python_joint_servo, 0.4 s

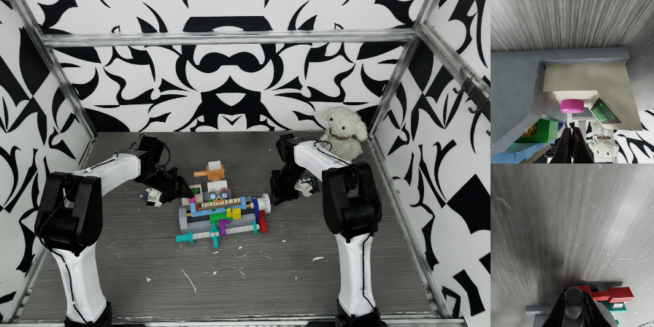R joints 15 124 96 -63 -16 97, 390 -153 51, -7 27 -96, -99 -15 3, 16. L joints -9 116 82 -40 38 -112, 398 126 75, 7 -63 -77, 99 10 0, 0. Camera -130 -47 861, 64 -1 -77, -1 -100 0
right.servo_j([0.263, 2.164, 1.681, -1.092, -0.279, 1.690])
right.gripper.move(0.016)
left.servo_j([-0.164, 2.031, 1.437, -0.703, 0.657, -1.955])
left.gripper.move(0.000)

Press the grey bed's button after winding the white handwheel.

right.servo_j([0.268, 2.132, 1.611, -1.038, -0.281, 1.697])
right.gripper.move(0.011)
